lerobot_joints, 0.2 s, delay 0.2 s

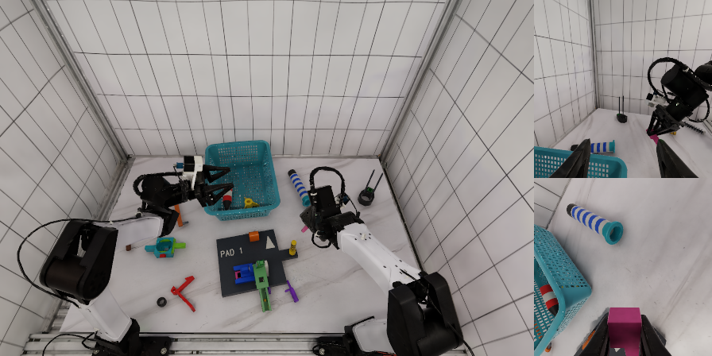R joints 19 78 52 -27 8 63, 343 -207 134, 59 7 -80, -57 -67 -48, 25. L joints -16 100 52 66 58 -16, 378 50 293, 26 -95 16, -97 -26 1, 57. Camera -123 -60 886, 65 0 -76, 0 -100 0
{"right_j1.pos": 19.4, "right_j2.pos": 78.2, "right_j3.pos": 52.1, "right_j4.pos": -27.0, "right_j5.pos": 7.5, "right_j6.pos": 63.3, "right_grip.pos": 27, "left_j1.pos": -15.9, "left_j2.pos": 100.1, "left_j3.pos": 52.3, "left_j4.pos": 66.3, "left_j5.pos": 58.1, "left_j6.pos": -15.8, "left_grip.pos": 61}

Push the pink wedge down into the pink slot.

{"right_j1.pos": 25.8, "right_j2.pos": 80.7, "right_j3.pos": 57.2, "right_j4.pos": -11.9, "right_j5.pos": 13.1, "right_j6.pos": 59.2, "right_grip.pos": 14, "left_j1.pos": -16.4, "left_j2.pos": 101.3, "left_j3.pos": 53.4, "left_j4.pos": 66.7, "left_j5.pos": 54.9, "left_j6.pos": -18.3, "left_grip.pos": 61}
